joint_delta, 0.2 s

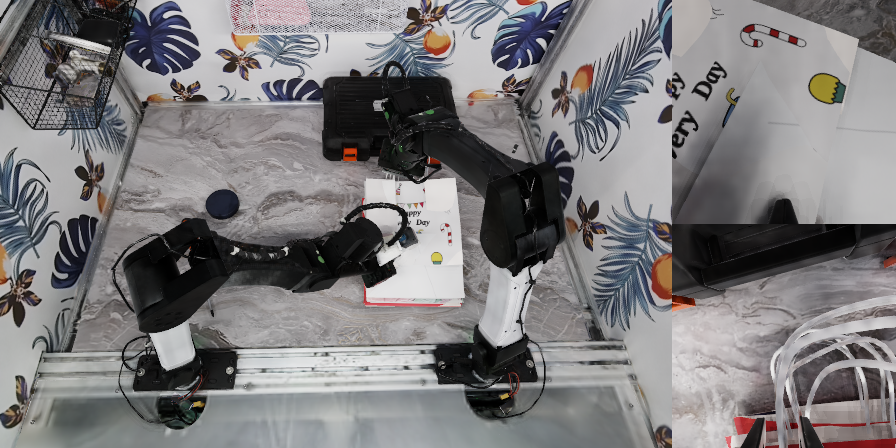R joints 22 112 92 -49 5 36, 428 -148 105, 35 6 -94, -23 -96 -14, 20. L joints -64 104 54 14 1 12, 215 -130 77, 34 -73 -59, -94 -32 -15, 0. Camera -138 4 837, 50 -1 -87, -2 -100 0

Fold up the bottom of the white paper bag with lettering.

R501498503496501497501 L503510494488496503500
